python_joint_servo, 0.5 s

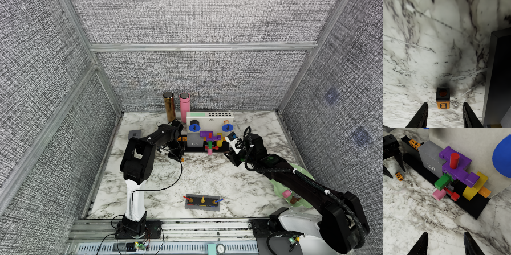R joints 26 71 45 -15 -10 -9, 313 -122 160, 59 48 -65, 63 -77 1, 41. L joints -20 120 86 -55 15 -96, 355 127 31, -6 -25 -97, 97 -26 0, 41. Camera -118 64 887, 63 0 -78, -1 -100 -1
right.servo_j([0.451, 1.242, 0.781, -0.260, -0.177, -0.158])
right.gripper.move(0.041)
left.servo_j([-0.354, 2.093, 1.505, -0.960, 0.263, -1.675])
left.gripper.move(0.041)

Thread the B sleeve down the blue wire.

right.servo_j([0.562, 1.459, 0.886, -0.175, -0.244, -0.224])
right.gripper.move(0.042)
left.servo_j([-0.308, 2.106, 1.727, -1.146, 0.261, -1.700])
